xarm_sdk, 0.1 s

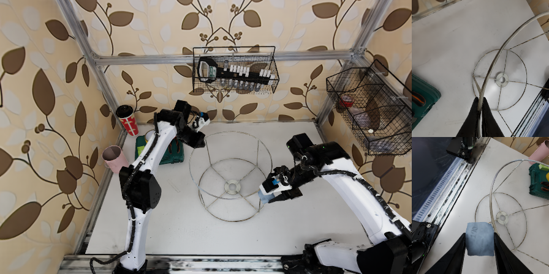R 184 -165 228, -4 63 -77, 95 27 17, 43. L 452 37 193, 14 -51 -85, -70 -65 28, 4. Camera -107 42 879, 66 -3 -75, -9 -100 -4
right.set_servo_cartesian([184.2, -165.2, 228.2, 167.6, -37.8, 113.5])
right.set_gripper_position(396)
left.set_servo_cartesian([451.5, 37.3, 192.5, 161.8, -26.9, -38.7])
left.set_gripper_position(36)

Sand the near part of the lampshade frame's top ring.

right.set_servo_cartesian([168.4, -172.6, 219.6, 172.6, -37.5, 110.9])
right.set_gripper_position(0)
left.set_servo_cartesian([455.5, 39.8, 195.4, 163.0, -27.8, -38.7])
left.set_gripper_position(0)
